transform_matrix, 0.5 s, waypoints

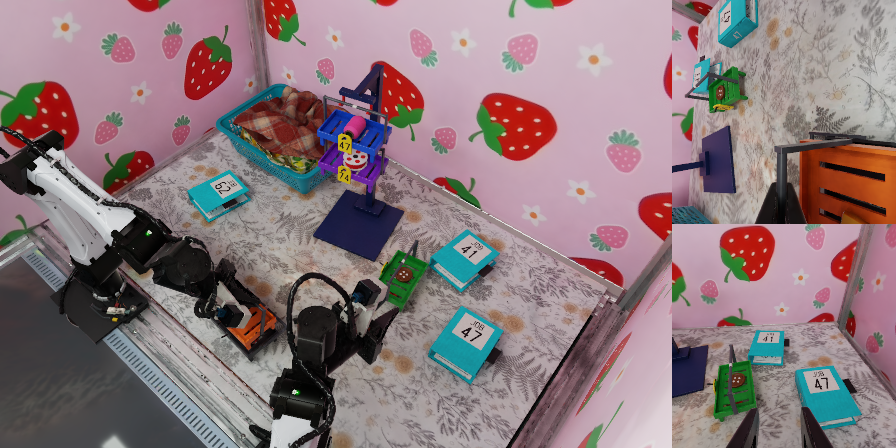R 252 -274 228, 98 -9 -17, -10 -100 0, 29. L 141 -38 144, 54 -54 -65, -76 3 -65, 6. Camera -173 -534 1025, 49 43 -76, 65 -76 -1
right matrix: 0.170 -0.095 0.981 0.252 -0.015 -0.995 -0.094 -0.274 0.985 0.001 -0.171 0.228; gripper: 0.029
left matrix: -0.374 -0.756 0.537 0.141 -0.839 0.029 -0.544 -0.038 0.395 -0.654 -0.645 0.144; gripper: 0.006

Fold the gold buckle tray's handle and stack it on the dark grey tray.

right matrix: 0.171 -0.095 0.981 0.252 -0.015 -0.995 -0.094 -0.273 0.985 0.001 -0.171 0.228; gripper: 0.030
left matrix: -0.375 -0.762 0.529 0.141 -0.840 0.038 -0.541 -0.041 0.392 -0.647 -0.654 0.144; gripper: 0.000
